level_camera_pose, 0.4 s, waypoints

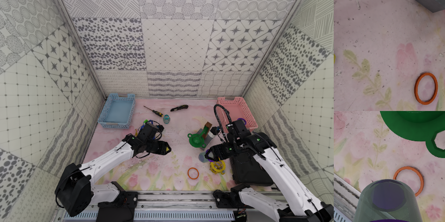R 224 671 272, -53 84 10, 80 46 39, 63. L -1 743 333, 63 76 19, 76 -54 -35, 55. Camera 886, 1 77 63, 100 -1 0
R556668318447584510580546539063 L500686333563576519576446465055

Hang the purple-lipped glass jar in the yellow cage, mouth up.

R570674317485599501594514530058 L498695337532594510594469489047
